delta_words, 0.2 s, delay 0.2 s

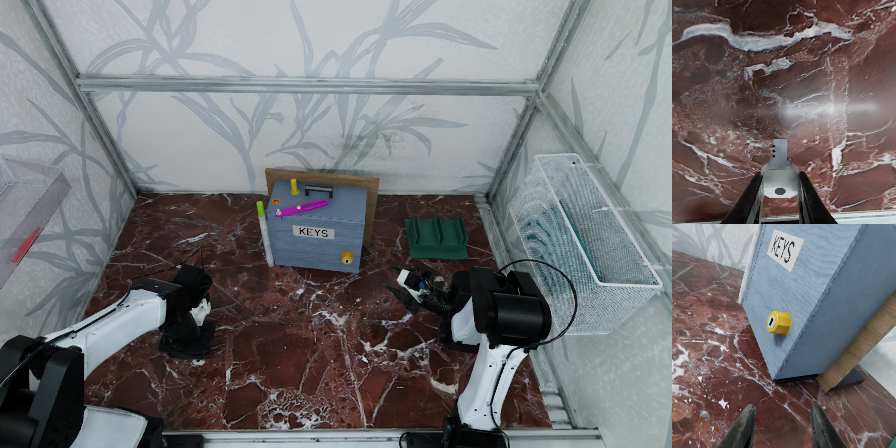R 151 801 514, -81 11 58, 49 -40 77, 37. L -292 849 337, 3 100 -4, 100 -3 -3, 25. Camera 902, 1 76 65, 100 -2 0

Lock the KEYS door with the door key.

R right 0 tipaway 0 open 1 L right 52 up 10 away 32 tipnear 2 cw 12 close 25
